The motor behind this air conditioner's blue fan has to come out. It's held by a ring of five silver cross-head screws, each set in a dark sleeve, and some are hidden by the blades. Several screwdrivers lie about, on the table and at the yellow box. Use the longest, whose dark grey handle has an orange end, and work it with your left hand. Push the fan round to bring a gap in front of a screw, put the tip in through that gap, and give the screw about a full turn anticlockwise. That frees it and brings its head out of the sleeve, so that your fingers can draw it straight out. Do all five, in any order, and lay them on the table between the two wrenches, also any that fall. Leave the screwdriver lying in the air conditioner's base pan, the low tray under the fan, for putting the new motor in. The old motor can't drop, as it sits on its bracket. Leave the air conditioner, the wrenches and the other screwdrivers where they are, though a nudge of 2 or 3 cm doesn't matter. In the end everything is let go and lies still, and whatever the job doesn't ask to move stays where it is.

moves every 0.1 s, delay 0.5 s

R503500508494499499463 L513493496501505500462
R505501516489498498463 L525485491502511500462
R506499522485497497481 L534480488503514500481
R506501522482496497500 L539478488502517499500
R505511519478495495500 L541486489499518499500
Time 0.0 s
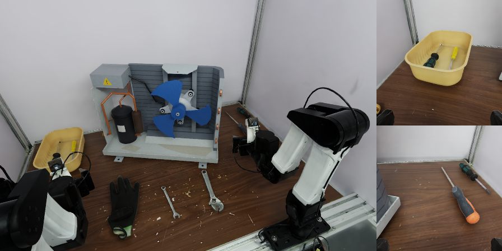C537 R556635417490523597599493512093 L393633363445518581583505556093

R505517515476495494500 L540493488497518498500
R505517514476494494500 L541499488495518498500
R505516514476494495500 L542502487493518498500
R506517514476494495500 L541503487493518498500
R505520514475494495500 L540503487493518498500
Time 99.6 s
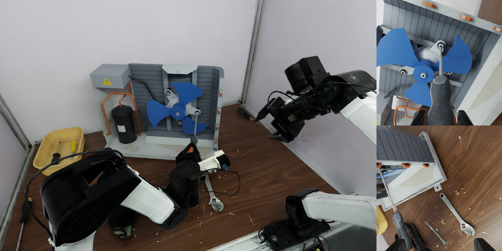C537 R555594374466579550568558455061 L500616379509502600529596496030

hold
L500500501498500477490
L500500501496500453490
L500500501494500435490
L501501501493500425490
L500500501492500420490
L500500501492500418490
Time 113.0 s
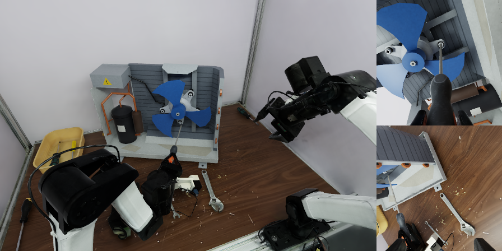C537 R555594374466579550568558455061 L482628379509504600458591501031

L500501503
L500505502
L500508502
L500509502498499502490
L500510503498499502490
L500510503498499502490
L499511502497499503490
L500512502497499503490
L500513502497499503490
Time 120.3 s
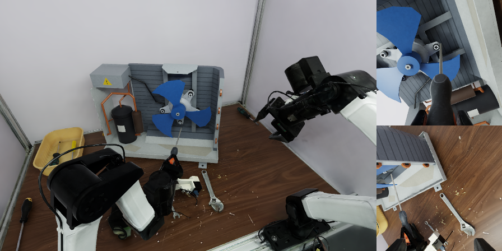C537 R555594374466579550568558455061 L482631380509505599456590499030

L498490496502499498490
L499490497502499498490
L499490497502499498490
L499490497502499498490
L499489497503499498490
L499489497503500498490
L499490497503499498490
L498490498502499498490
L498494498
L498497498
L499502498
L500503498
L500503498
L500503498
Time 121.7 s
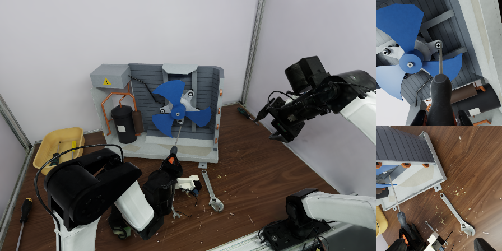C537 R555594374466579550568558455061 L482629380508504600457590500030

L500502499
hold
hold
hold
L501501500501499500490
L501501501
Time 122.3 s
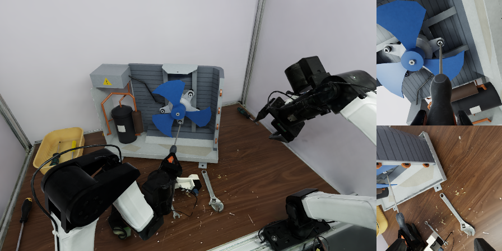C537 R555594374466579550568558455061 L481628380507503600457590500030

L500500502
L500502503
L499504504
L500504505
L500504505
L501504505
L501503506
L501503506
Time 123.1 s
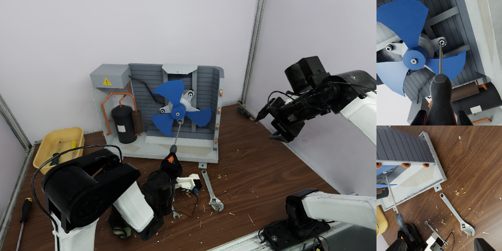C537 R555594374466579550568558455061 L481628379507502600458591501030

L501503507
L502503507
L502503507
L502503506
L501503506
L501503507
L501503507
L500502506
L499502503
L500502502
L501502501
L501502501
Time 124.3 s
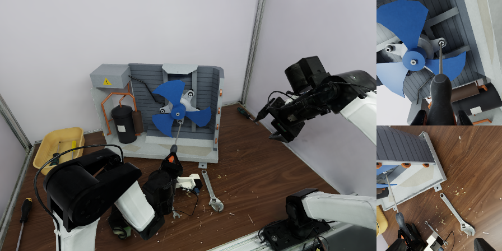C537 R555594374466579550568558455061 L482628380507502600458591501030

hold
hold
hold
hold
L501501501
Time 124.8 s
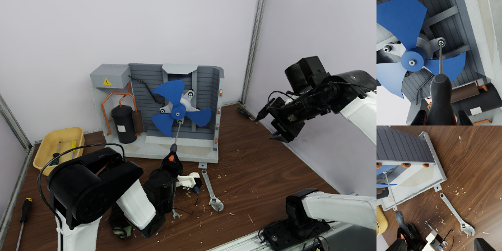C537 R555594374466579550568558455061 L482628381506502600458591501030

hold
hold
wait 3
L500500501
hold
hold
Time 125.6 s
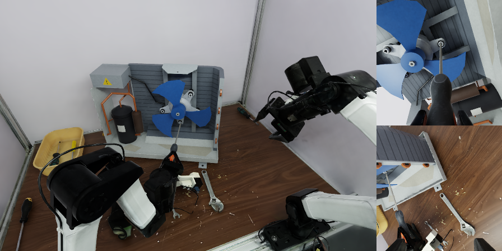C537 R555594374466579550568558455061 L482628382507502600458591501030

hold
hold
hold
hold
L500500501
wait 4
L500500501
hold
L500500503
L500500503
L500500503
L500500503
L500500503
L500500503
L500500503
L500500503
L500500503
L500500503
L500500503
L501500503
L501500503
L500500503
L500500503
L500500500
L500500498
L499500494501499500490
L498499490
L497499487
L496499485
L496499486
L496496486
L496493487502498498490
L496493489502498498490
L497492491503498498490
L497491493503498498490
L497491494503499498490
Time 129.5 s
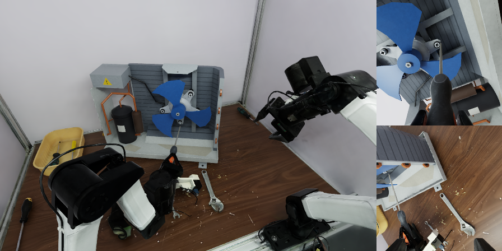C537 R555594374466579550568558455061 L481630381507504600456590499030

L497492495503499498490
L498492496503499498490
L498492496503499498490
L499492497502499498490
L499492497502499498490
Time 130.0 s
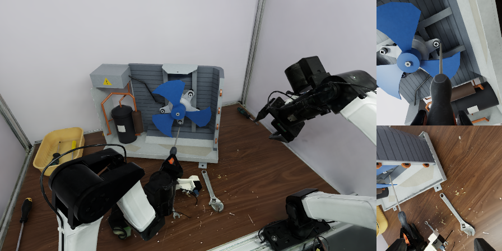C537 R555594374466579550568558455061 L481630380506504600456590499030

L499492497502499498490
L499492497502499498490
L500492497502499498490
L499492498
L498492498
L499492498
L499494498
L500497498
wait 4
